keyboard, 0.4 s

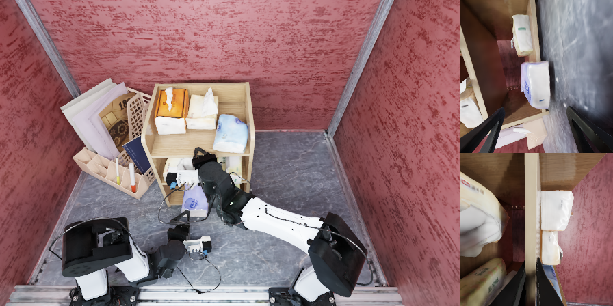R -99 587 490, -36 9 93, -3 -100 8, 14. L -158 844 375, 22 28 93, -9 96 -27, 93. Camera 905, 0 77 64, 100 0 0

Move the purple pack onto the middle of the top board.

R> x6 L> d9 f9 w26 l1
